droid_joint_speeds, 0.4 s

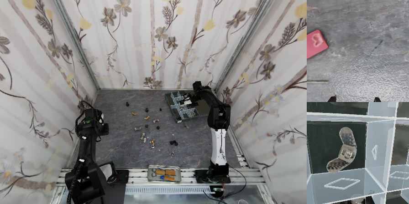R joints 3 138 121 -60 -13 -103, 522 -236 56, 21 24 -95, 93 27 27, 15. L joints 20 64 50 -55 5 8, 237 376 137, 37 5 -93, 17 -98 1, 40. Camera -130 69 884, 63 -1 -77, 0 -100 2

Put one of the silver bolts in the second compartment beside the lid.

[0.00, 0.01, 0.02, -0.01, 0.00, 0.00, 1.00, 0.00, 0.00, 0.00, 0.00, 0.00, 0.00, 0.58]
